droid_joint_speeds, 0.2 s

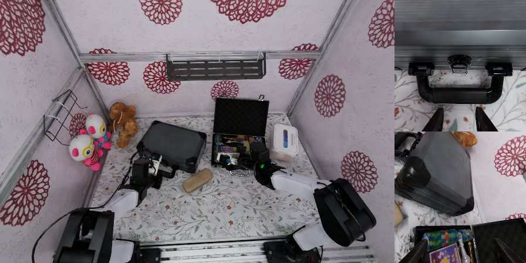R joints 23 89 42 24 -22 -60, 376 -75 163, 64 67 -36, 64 -22 73, 76. L joints -8 80 28 6 7 10, 337 234 66, 68 -24 -69, -36 -93 -4, 39. Camera -95 71 868, 65 -3 -76, -5 -100 0

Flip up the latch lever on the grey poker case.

[0.43, -0.04, -0.05, 0.02, 0.53, -0.35, 0.18, -0.03, 0.00, -0.01, 0.02, -0.01, 0.00, 0.55]
